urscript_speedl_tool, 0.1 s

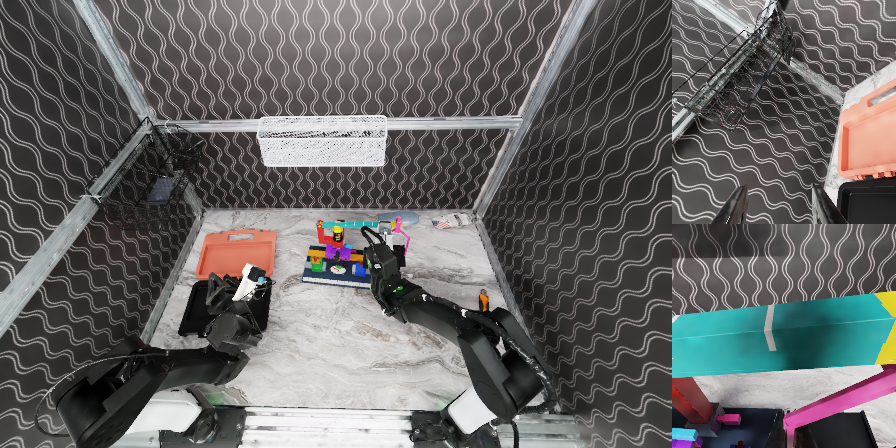R 117 669 515, 11 27 96, 99 -1 -11, 6. L -319 649 384, -57 -8 82, 43 83 37, 43. Camera 870, -2 75 66, 100 3 0

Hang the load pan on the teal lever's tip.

speedl(in_tool([0.002, -0.005, 0.000, 0.00, 0.00, 0.00]), a=5) # right
rq_move(255) # right
speedl(in_tool([0.000, 0.000, 0.000, 0.00, 0.00, 0.00]), a=5) # left
rq_move(137) # left
